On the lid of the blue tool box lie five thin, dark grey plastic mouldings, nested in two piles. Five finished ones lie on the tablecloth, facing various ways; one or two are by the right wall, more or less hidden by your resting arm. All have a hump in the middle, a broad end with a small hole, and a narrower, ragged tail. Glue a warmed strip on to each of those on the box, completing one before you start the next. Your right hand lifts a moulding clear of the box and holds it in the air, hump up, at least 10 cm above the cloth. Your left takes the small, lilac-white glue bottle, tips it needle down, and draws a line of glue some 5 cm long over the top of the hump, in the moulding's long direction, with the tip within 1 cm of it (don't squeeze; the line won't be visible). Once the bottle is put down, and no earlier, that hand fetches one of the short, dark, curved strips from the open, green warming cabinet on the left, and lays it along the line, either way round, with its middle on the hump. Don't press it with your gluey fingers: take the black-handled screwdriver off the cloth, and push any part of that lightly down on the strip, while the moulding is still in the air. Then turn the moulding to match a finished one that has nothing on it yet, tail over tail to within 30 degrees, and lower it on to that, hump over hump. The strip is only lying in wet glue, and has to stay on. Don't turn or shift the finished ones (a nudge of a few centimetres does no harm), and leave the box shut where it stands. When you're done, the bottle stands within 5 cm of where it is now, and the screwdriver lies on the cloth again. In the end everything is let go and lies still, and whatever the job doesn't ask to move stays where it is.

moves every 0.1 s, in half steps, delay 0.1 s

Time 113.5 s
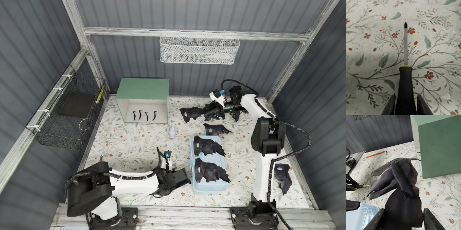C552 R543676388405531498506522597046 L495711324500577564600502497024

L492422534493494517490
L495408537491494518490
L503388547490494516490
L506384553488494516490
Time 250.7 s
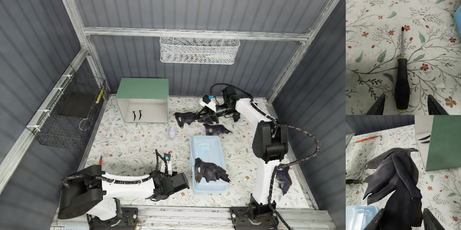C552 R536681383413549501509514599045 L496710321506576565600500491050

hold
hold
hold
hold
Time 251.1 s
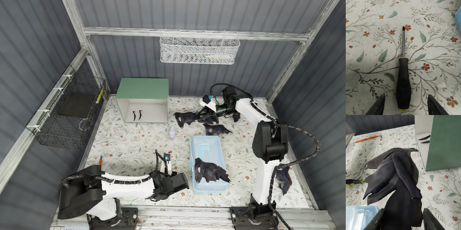C552 R536681383413549501509514599045 L495710320506576565600500491050

hold
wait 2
L511506509501502496500
L521508519503502491500
L522520529503502489500
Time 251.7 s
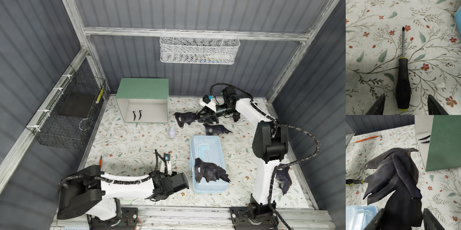C552 R536681383413549501509514599045 L496710321506576565600499491050

L520530536503502491500
L512542530499502496500
L511546520498504501500
L506542511495504504500
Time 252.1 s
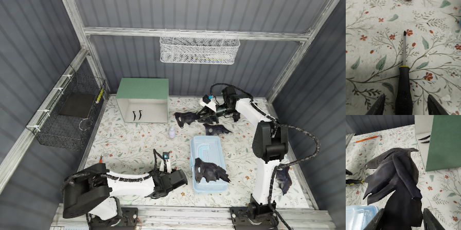C552 R536681383413549501509514599045 L495714325506574567600497493050

L500540506494504506500
L501530504495504504500
L504520501494504502500
L508514499496504499492
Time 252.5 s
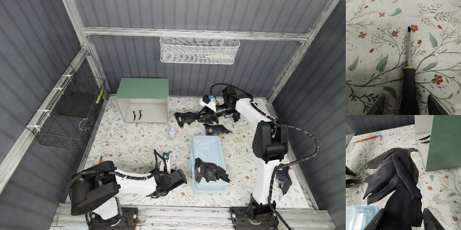C552 R536681383413549501509514599045 L494718326504575566600500493050

L511512501496504499492
L511512501496504499485
L508512499496504499485
L508510499496504499485
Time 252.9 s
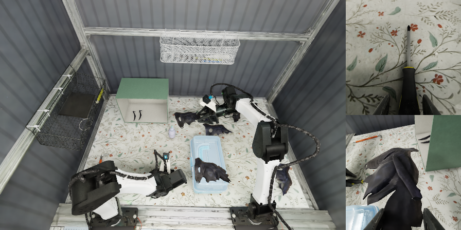C552 R536681383413549501509514599045 L494719326504575566600500493034

L506506500497502499485
L504504501498502501485
L502502499498500501486
L501504497498500501492
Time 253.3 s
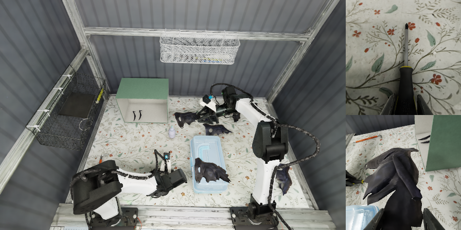C552 R536681383413549501509514599045 L495719326506576565600500492024

L499502498498500501492
L492498494496500506492
L482492491495500510490
L485476492494500508490
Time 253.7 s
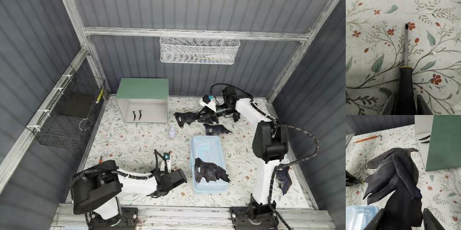C552 R536681383413549501509514599045 L495719326505576565600500491024

L489462493496500506490
L499454498500500500490
L510448505504500492490
L513456508506498492490
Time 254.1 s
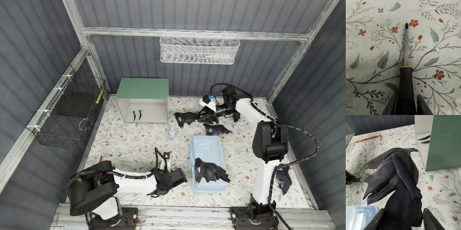C552 R536681383413549501509514599045 L493717325503578562600504491024

L511464507506498492490
L509470508506498494490
L506472506506498494490
L507472508506498494490
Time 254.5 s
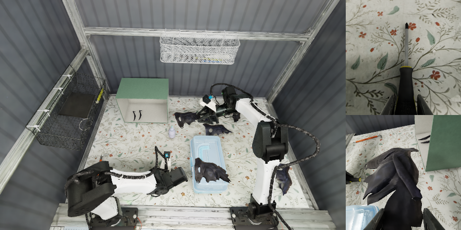C552 R536681383413549501509514599045 L494716325503578562600503491024

L509472508506498494490
L509474508506498494490
L506480506506498494490
L499490504
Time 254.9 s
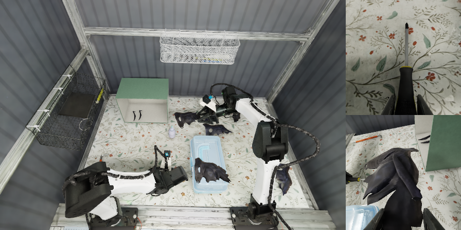C552 R536681383413549501509514599045 L495713326506578563600500491024

L497496503
L497498503
hold
hold
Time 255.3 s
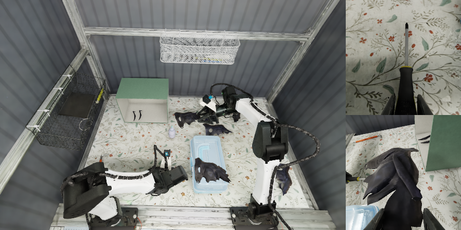C552 R536681383413549501509514599045 L495712326506577564600500491024

hold
hold
hold
L489498499498498507490
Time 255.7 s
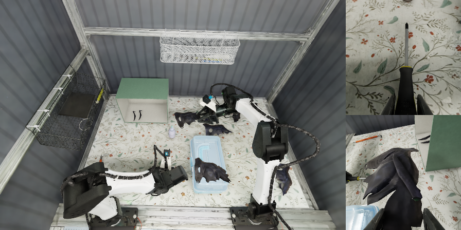C552 R536681383413549501509514599045 L495712326505576565600500492024

L481492500495496512490
L473472507493492517490
L473450515492486520490
L476420529493480519490
L474400536493474519490
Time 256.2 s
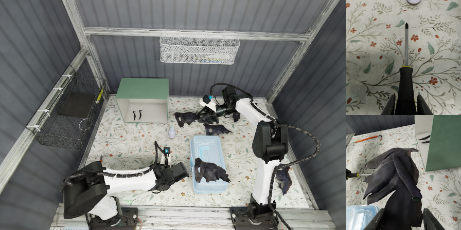C552 R536681383413549501509514599045 L494707328499578563600505496024

L480386542494470514490
L484382547494468514490
L496394547492474515490
L502404546490480516490
